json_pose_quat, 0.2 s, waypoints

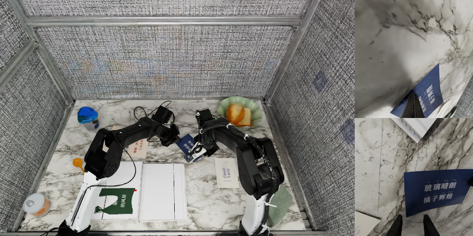R 369 -163 56, 18 13 -97, 75 62 22, 29. L 454 -59 18, 19 -58 -79, 29 -74 61, 0. Camera -124 -53 888, 64 0 -77, 0 -100 0
{"right": {"position": [0.369, -0.163, 0.056], "rotation": [0.053, 0.422, 0.900, 0.099], "gripper": 0.029}, "left": {"position": [0.454, -0.059, 0.018], "rotation": [0.320, 0.931, 0.168, 0.042], "gripper": 0.000}}

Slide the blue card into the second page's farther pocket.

{"right": {"position": [0.365, -0.163, 0.025], "rotation": [0.042, 0.423, 0.901, 0.089], "gripper": 0.028}, "left": {"position": [0.465, -0.067, 0.018], "rotation": [0.329, 0.928, 0.164, 0.054]}}
